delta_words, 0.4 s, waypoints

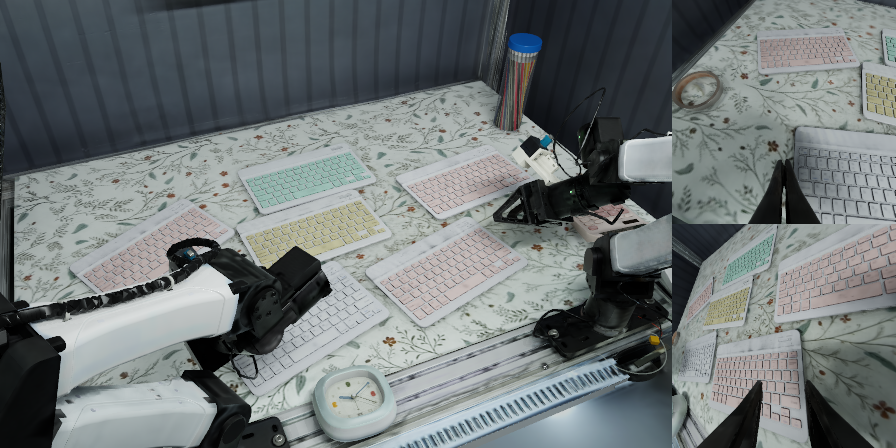R 297 651 767, -69 64 33, 71 50 49, 41. L -171 636 506, -48 70 53, 73 -2 69, 0. Camera 712, 0 66 75, 100 0 0

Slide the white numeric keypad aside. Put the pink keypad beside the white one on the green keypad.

R left 1 down 18 near 4 tipnear 4 ccw 3 close 1 L right 1 down 28 near 11 tipnear 12 cw 4 tipright 9
